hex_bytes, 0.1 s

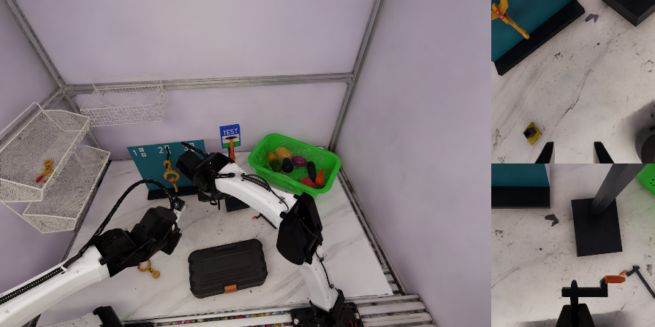R -101 628 474, 1 88 48, 99 -8 13, 5. L -241 662 359, 3 73 68, 87 31 -37, 27. Camera 822, -1 72 70, 100 1 0

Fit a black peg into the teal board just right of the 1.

7DF8BA7E17BF7FD789FFF8338307FC82B85886FB2B
